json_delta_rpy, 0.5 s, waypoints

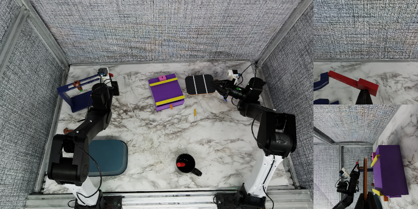R 523 -237 133, 49 87 -7, -2 -7 -100, 4. L 546 267 163, 97 2 -26, 1 -100 -1, 0. Camera 32 49 914, 44 -1 -90, -2 -100 0

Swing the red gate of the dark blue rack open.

{"right": {"position": {"x": -0.1, "y": 0.1, "z": -0.2}, "grip": 0.00}, "left": {"position": {"x": 29.3, "y": -6.4, "z": 4.1}, "rotation": {"roll": -0.9, "pitch": 0.0, "yaw": 0.8}}}
